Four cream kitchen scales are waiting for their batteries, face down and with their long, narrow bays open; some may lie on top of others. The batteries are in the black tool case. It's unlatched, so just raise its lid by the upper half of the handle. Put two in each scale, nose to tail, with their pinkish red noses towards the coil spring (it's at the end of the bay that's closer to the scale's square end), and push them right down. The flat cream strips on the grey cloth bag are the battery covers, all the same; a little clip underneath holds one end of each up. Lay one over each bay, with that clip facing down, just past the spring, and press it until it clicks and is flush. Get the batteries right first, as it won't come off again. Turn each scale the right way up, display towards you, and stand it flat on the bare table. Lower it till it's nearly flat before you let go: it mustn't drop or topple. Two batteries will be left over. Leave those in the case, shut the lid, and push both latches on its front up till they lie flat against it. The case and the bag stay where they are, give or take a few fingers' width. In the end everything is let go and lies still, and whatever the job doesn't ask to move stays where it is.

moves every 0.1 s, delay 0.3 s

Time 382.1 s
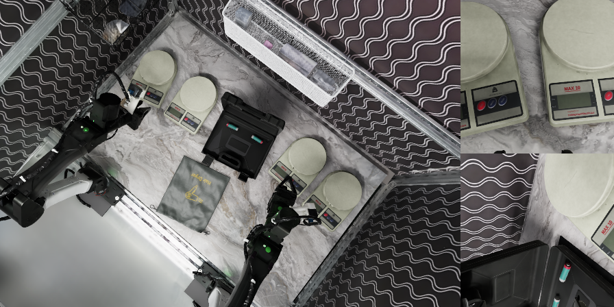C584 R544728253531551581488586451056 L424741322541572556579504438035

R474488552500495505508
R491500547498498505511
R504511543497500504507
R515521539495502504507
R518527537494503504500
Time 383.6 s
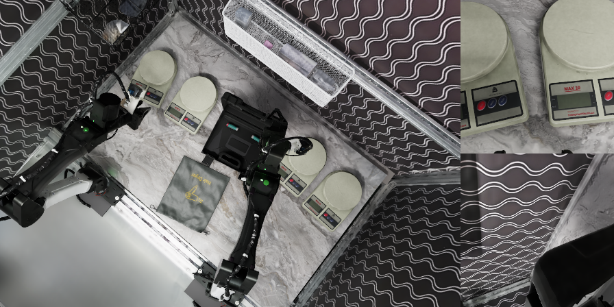C584 R534720301516547587491588454082 L424741322541572556579504438035

R506514501496502502500
R504512500497501502500
R504506499
R503500499
R502497500
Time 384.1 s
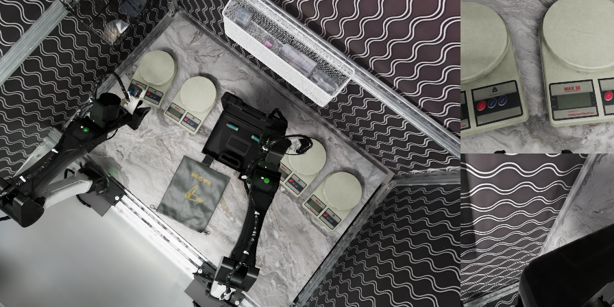C584 R534722302516549586490587452082 L424741322541572556579504438035

R500497501
R499498501
hold
hold
hold
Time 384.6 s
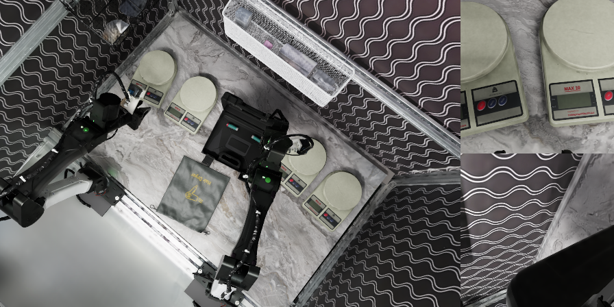C584 R535724302516550585488586451082 L424741322541572556579504438035

R499507499498500500500
R499515498495500501500
R500519498493501501500
R501522497492501501500
R497519489492502501500
R492514480492503501500
R488513471491503502500
R485515461488505503500
R481520452485505504500
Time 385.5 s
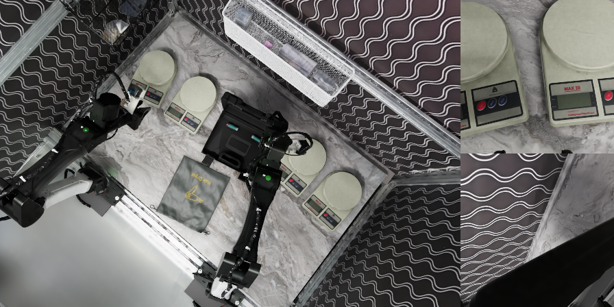C584 R536728301516555582487583446082 L424741322541572556579504438035

R478526446482506504500
R475533439478506505500
R472539435475506506500
R471545433472505507500
R471549431470504508500
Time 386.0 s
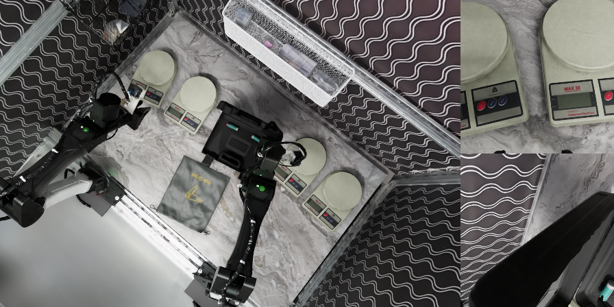C584 R530728290517560578483580442082 L424741322541572556579504438035

R471554432467504509500
R471555433466504509500
R473549443469503509500
R476545451472503508500
R481542462477502507500
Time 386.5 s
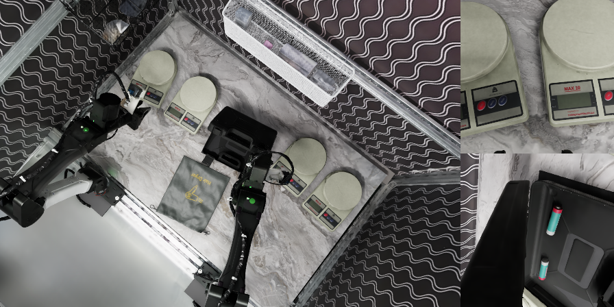C584 R523736274516576563476565428082 L424741322541572556579504438035

R485544470480502505500
R488543475483501504500
R489541477485500503500
R490537477486500503500
R490535477487500503500
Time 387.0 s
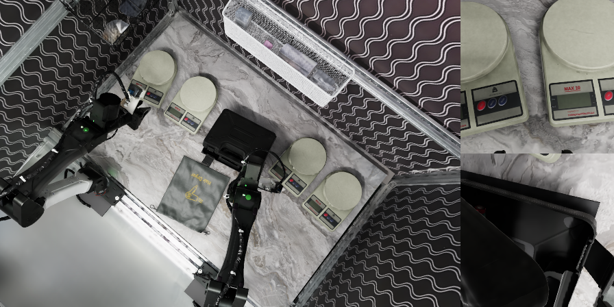C584 R516748262511591541469542415082 L424741322541572556579504438035

R491527480489500502500
R492520482491500501500
R493514485493500501500
R493511486494499501500
R493511486494499501500
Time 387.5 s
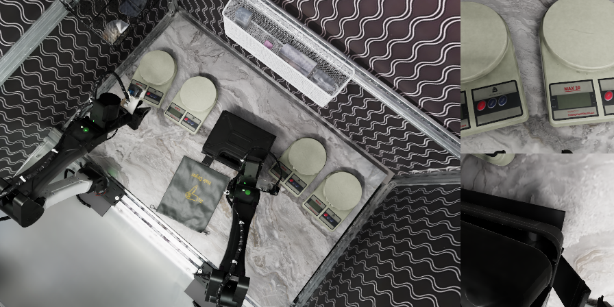C584 R515757258508594532467533411082 L424741322541572556579504438035

R493511486494499501500
R494509488495499501500
R496505491496500500500
R498502495
R499502495
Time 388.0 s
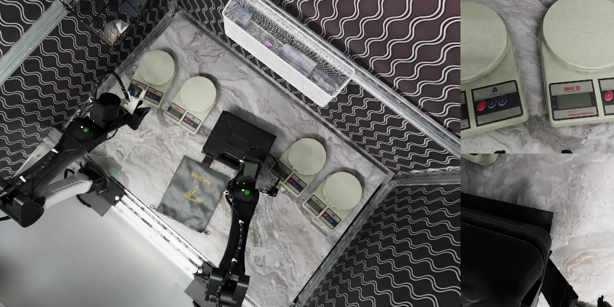C584 R514759256508595529468530410082 L424741322541572556579504438035

R499501496
R499501497
R499501497
R499501497
R499501497
R499501497
R499501497
R499501497
R499501497
R499501497
R499495494497498500500
R498488491496496500500
R500479495498488495500
R504471502502480490500
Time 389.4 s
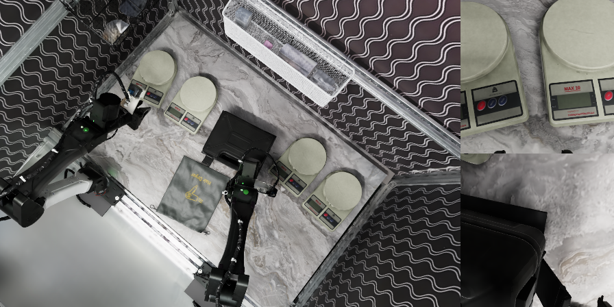C584 R513760256508596528468529410082 L424741322541572556579504438035

R504464508509467479500
R504458514515457470500
R502455517520451461500
R502454524524448456500
R502456527526449453481
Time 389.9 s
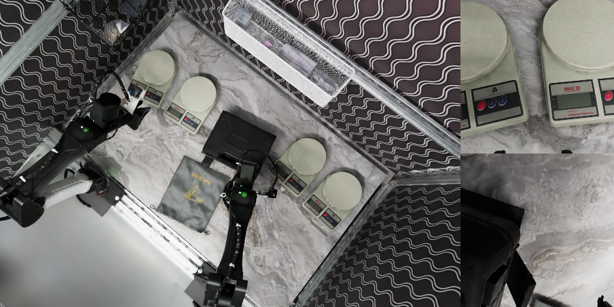C584 R512757249510597523488524404082 L424741322541572556579504438035

R501455528527450452481
R501457526527454455467
R501457525527457457477
R503463524526465464465
R502469523524471469476
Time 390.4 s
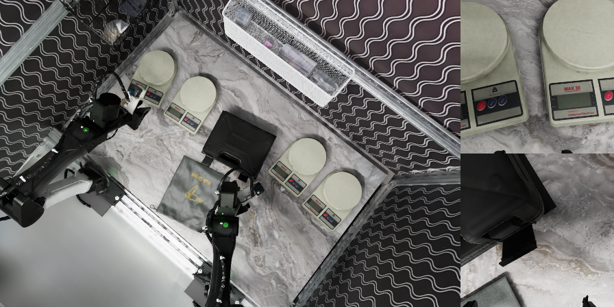C584 R509754243525585547559526423059 L424741322541572556579504438035

R502475525523479476476
R501479527522485482488
R500485527520489487489
R499491525518491491500
R498498520513492493500
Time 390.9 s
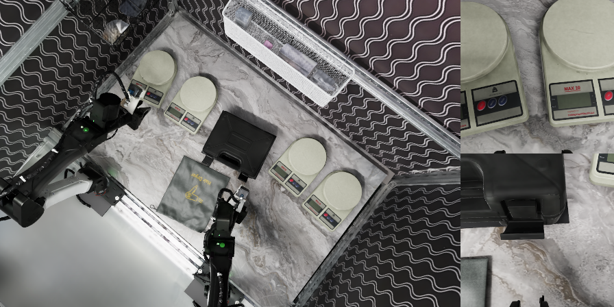C584 R509758239527571565589507455008 L424741322541572556579504438035

R498499516511493495500
R499487520512495496500
R499477524514496497500
R500471527515497498500
R500472527515497498500
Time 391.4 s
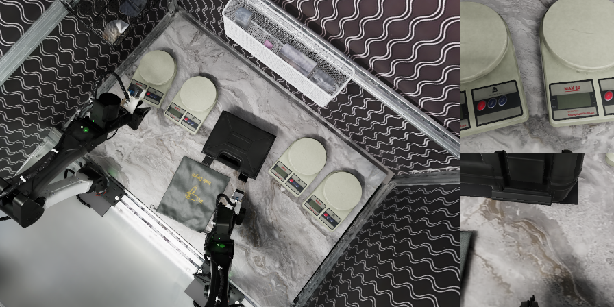C584 R509769237526571566593499464000 L424741322541572556579504438035

R500473526514498499500
R500473525514498499500
R500475523513498499500
R500477521512499499500
R501480518510499499500
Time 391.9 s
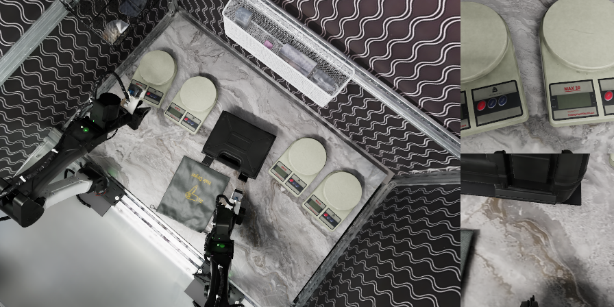C584 R509768237526569567594499465000 L424741322541572556579504438035

R501485513507500500500
R501491507504500500500
R501497502
hold
R501502498
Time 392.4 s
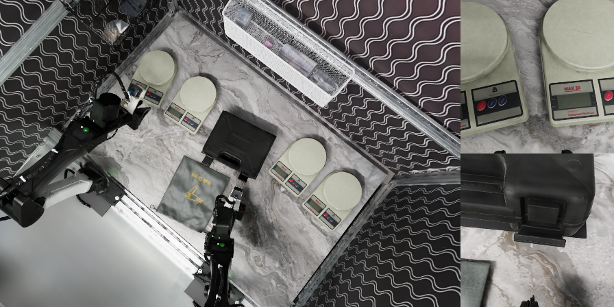C584 R509763243525562575594502467000 L424741322541572556579504438035

R501502498
R501502498
R501502498
R501502498
R500502498
R500502498
R500502498
R500502498
R501502504502500500500
R503502510504499500500
R505509513502499500500
R506513513500499500500
R507509515
R508502518501499499500
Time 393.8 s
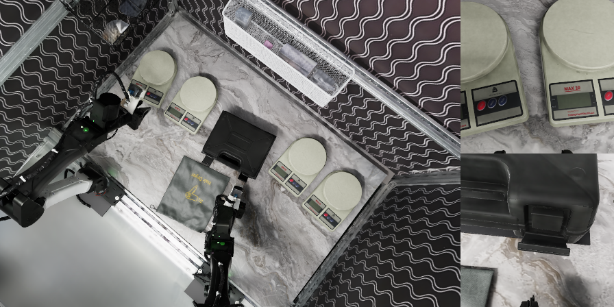C584 R508763244525561575594502467000 L424741322541572556579504438035

R508494520
R508491520502500499500
R507487518502500499500
R507485517502499499500
R507489514
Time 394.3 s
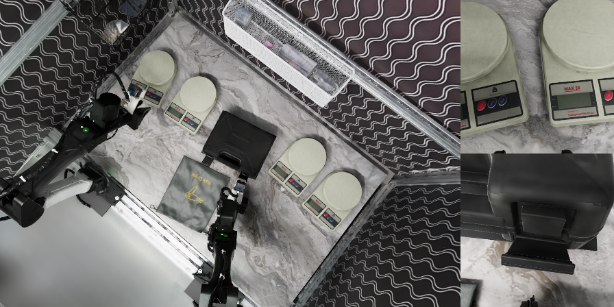C584 R511769248524564573594502467000 L424741322541572556579504438035

R507493513
R509492517502500499500
R510491519503501499500
R508491515504501499500
R506490512504500499500
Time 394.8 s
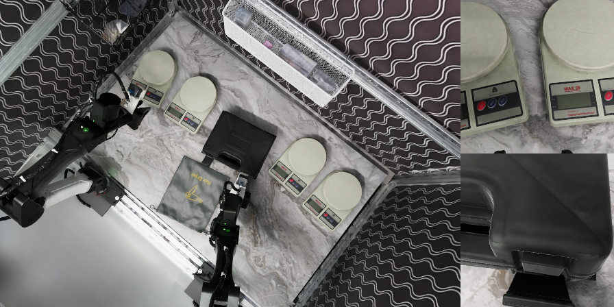C584 R513766253524563574595502468000 L424741322541572556579504438035

R505488510505500498500
R505488510505500498500
R505488510505501498500
R505488510505501498500
R505488510505501498500
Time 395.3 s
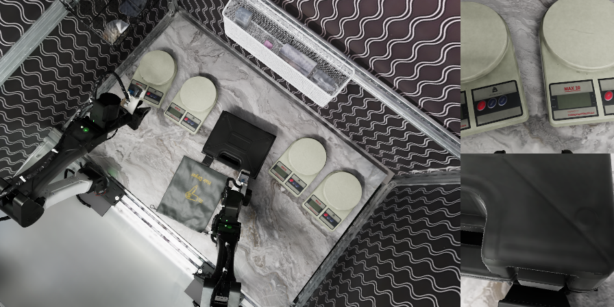C584 R514767255524565573595502468000 L424741322541572556579504438035

R504488510505501498500
R503489508505500499500
R502490507504500499500
R502492505504500499500
R501493504503500499500
R500496502
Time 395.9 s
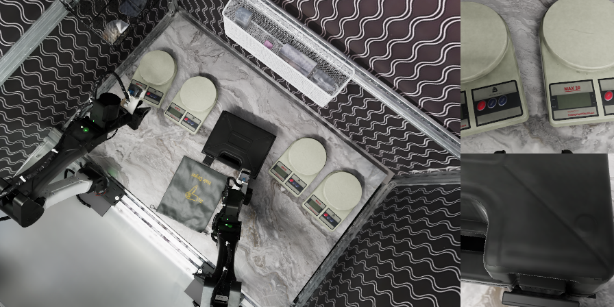C584 R515766256524564573595502467000 L424741322541572556579504438035

R500498501
hold
hold
hold
R497501492499501500500
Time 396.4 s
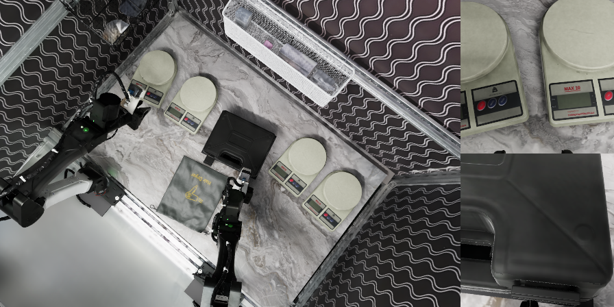C584 R515764258525561575594502467000 L424741322541572556579504438035

R495501484499502500500
R491502474498504500500
R487504464497506500500
R471511465494505502500
R459519468491504503500
R450525479489503503500
R449530484487503503500
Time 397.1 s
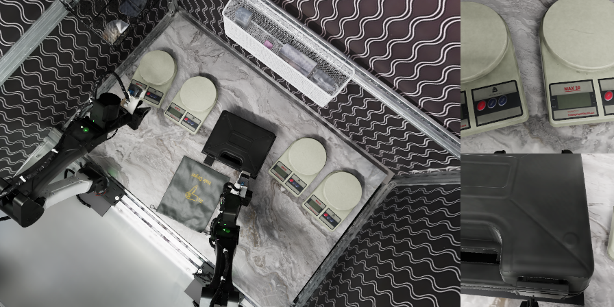C584 R514758255529555579594502465000 L424741322541572556579504438035

R449531493487504502500
R450530502488504502500
R455531503489503501500
R463533499488503500500
R476536493487503498500
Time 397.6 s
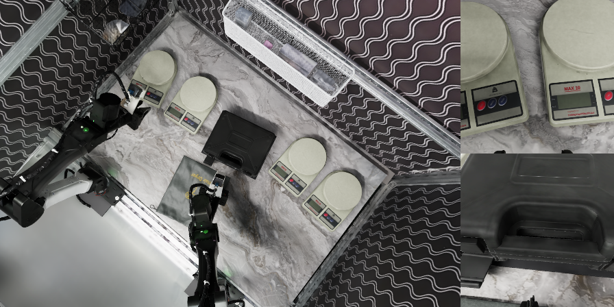C584 R493756257525553581595505468000 L424741322541572556579504438035

R484538490487503497500
R494536484487503496500
R501533481487502496500
R505528480487502496500
R505527480488502496500
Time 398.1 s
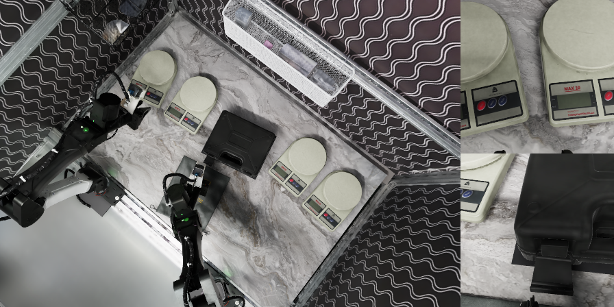C584 R475759265522553582595509469000 L424741322541572556579504438035

R505527480488502496500
R505527480488501496500
R504526481488501496500
R504524483489500497500
R504520485491500497500
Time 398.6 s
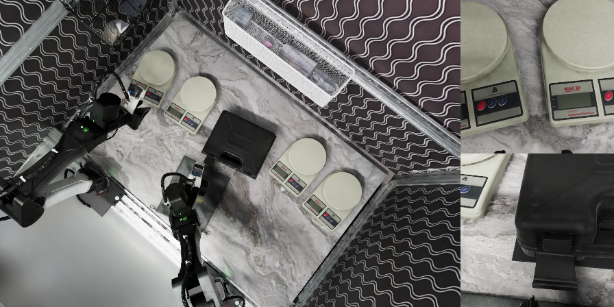C584 R474760265523554581594508468000 L424741322541572556579504438035

R504514489493500498500
R503509493496500499500
R501503498
hold
hold
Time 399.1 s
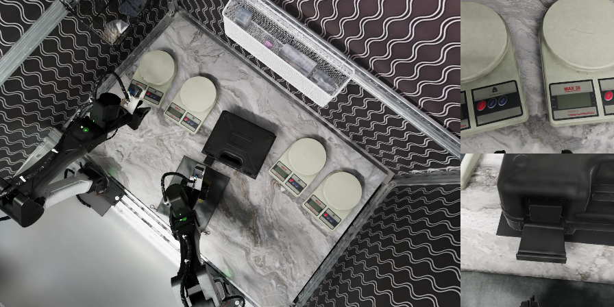C584 R475765260525561575594502466000 L424741322541572556579504438035

hold
R500503505502499501500
R500507509
R502511511
R503511511501499500500
R504504515
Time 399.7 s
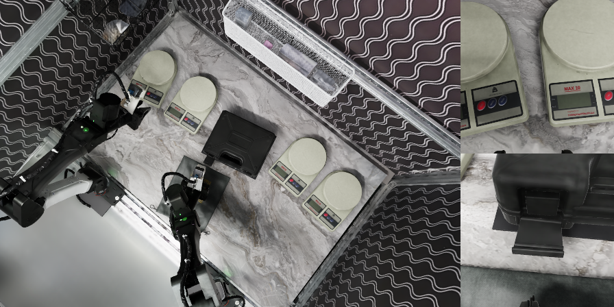C584 R476767260526561575594502466000 L424741322541572556579504438035

R506498517
R507498518500498500500
R508499517
R506497515498498500500
R505494513
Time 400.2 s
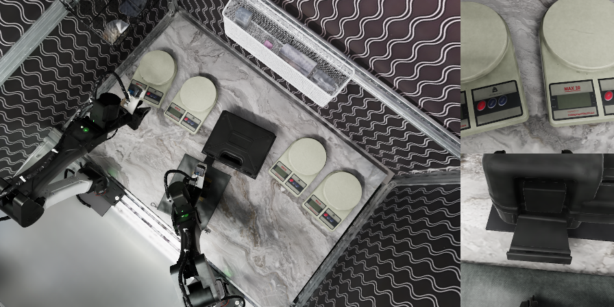C584 R477771263526561575594502466000 L424741322541572556579504438035

R503489512
R503485513
R503482515501498500500
R504478517503498500500
R504479518503498501500
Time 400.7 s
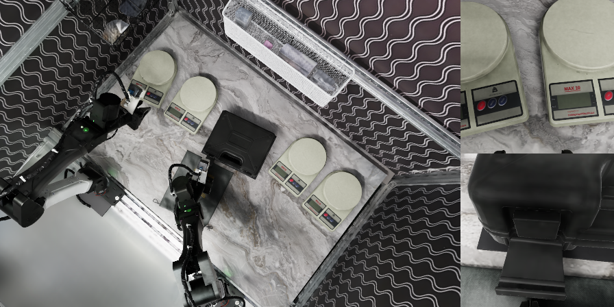C584 R479770266526563573594501466000 L424741322541572556579504438035

R506478521504498501500
R507477525506499501500
R509476527507500500500
R508478525508501500500
R506481521507500500500
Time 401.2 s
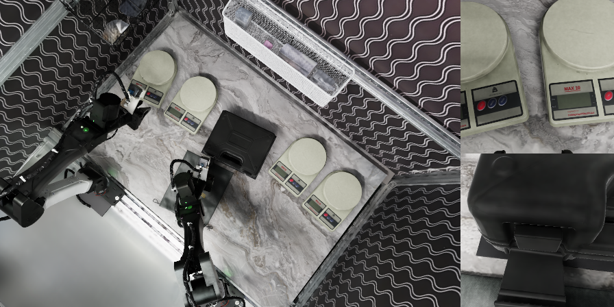C584 R480769268525566571595500468000 L424741322541572556579504438035

R504483516506500500500
R503484515506500500500
R503484515506500501500
R503483515506500501500
R503485514506500501500
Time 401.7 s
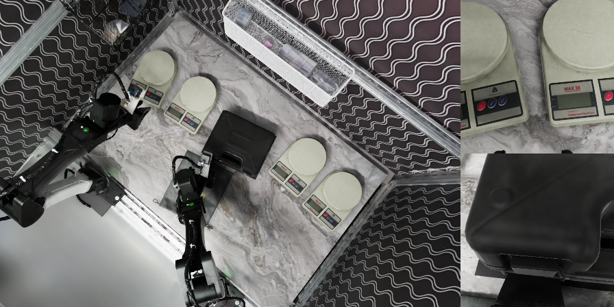C584 R481768271525565572594500467000 L424741322541572556579504438035

R501488510505500500500
R500490508504500500500
R500490507504500500500
R500491506504501501500
R501494504503501501500
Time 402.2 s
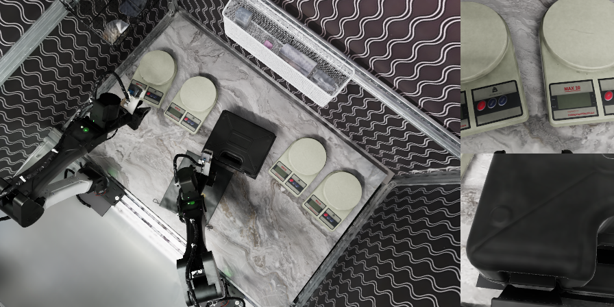C584 R482766273525564573595500468000 L424741322541572556579504438035

R500496502
hold
hold
hold
R499502490498501500500
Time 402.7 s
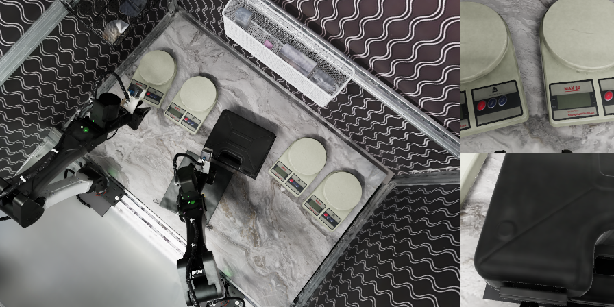C584 R482764275524561575595502468000 L424741322541572556579504438035

R496504481497501499500
R494510462490500499500
R496515444482499498500
R501503436477498500514
R509493433474498501506
R516482434474498503516
R517480434474497504511
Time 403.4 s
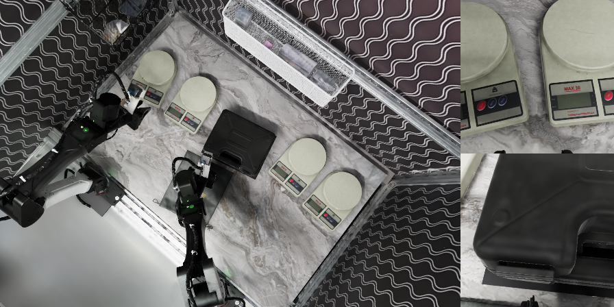C584 R482762270525563574594502466001 L424741322541572556579504438035

R518476445478498505536
R515472454482498506528
R509481463485498505540
R504490469487497504540
R498507473486496502536
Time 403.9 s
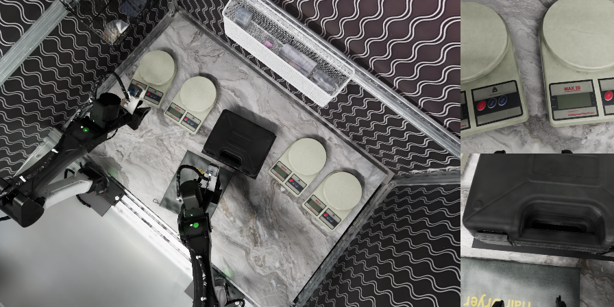C584 R488743257523571566594502465038 L424741322541572556579504438035

R496517475486496501516
R495519478487496501505
R495517480489496501500
R496516481490496501500
R496515482490496501500
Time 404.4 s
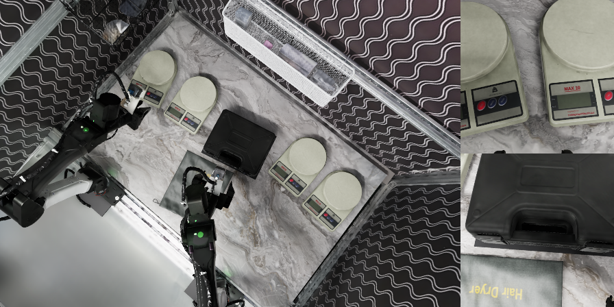C584 R491734253521574564593505464093 L424741322541572556579504438035

R497514483491497500500
R498512486493498500500
R499510489494499500500
R500508493496499500500
R500506496
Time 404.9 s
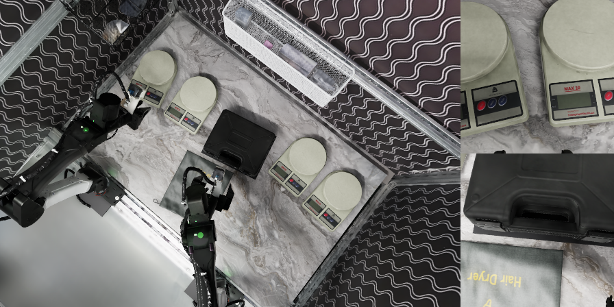C584 R491736251519577561594504466093 L424741322541572556579504438035

R500504498
hold
hold
R500498502
R500498502
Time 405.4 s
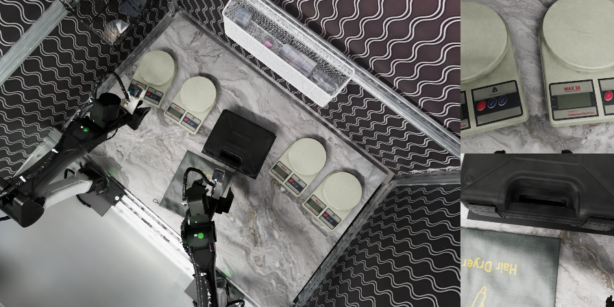C584 R491738248518580557594502467093 L424741322541572556579504438035

R500498502
R500498502
R500498502
R500498502
R500498502
R500498502
R500498502
R500498502
R500498502
R500498502
R500499501
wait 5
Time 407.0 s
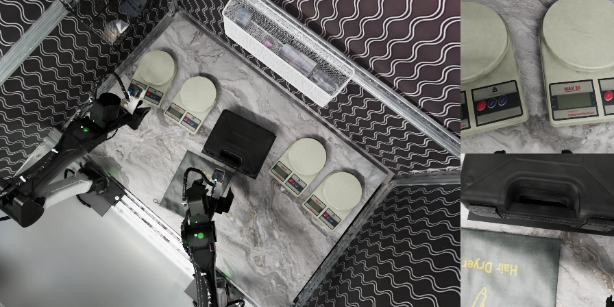C584 R491738248518580558594503467093 L424741322541572556579504438035

done
